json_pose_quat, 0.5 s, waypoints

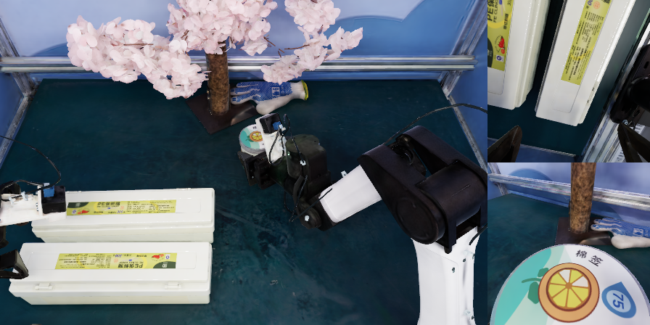R 443 -41 78, 81 49 -30, 52 -86 0, 75. L 173 350 162, 4 -16 -99, -95 -31 1, 97. Camera -127 -5 739, 63 -1 -78, -1 -100 0
{"right": {"position": [0.443, -0.041, 0.078], "rotation": [0.159, -0.778, -0.217, -0.568], "gripper": 0.075}, "left": {"position": [0.173, 0.350, 0.162], "rotation": [0.054, 0.806, -0.586, 0.062], "gripper": 0.097}}

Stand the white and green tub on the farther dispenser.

{"right": {"position": [0.411, 0.000, 0.135], "rotation": [0.167, -0.764, -0.220, -0.583], "gripper": 0.034}, "left": {"position": [0.174, 0.349, 0.162]}}
